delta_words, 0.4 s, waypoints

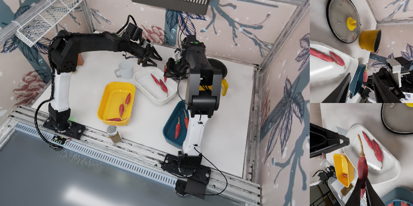R 59 689 634, -55 81 23, 82 57 -6, 12. L 13 682 720, 84 54 -7, 54 -84 -3, 47. Camera 842, 0 83 56, 100 0 0

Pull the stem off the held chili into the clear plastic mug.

R right 0 tipaway 0 close 2 L right 4 up 7 away 1 tipright 1 close 1
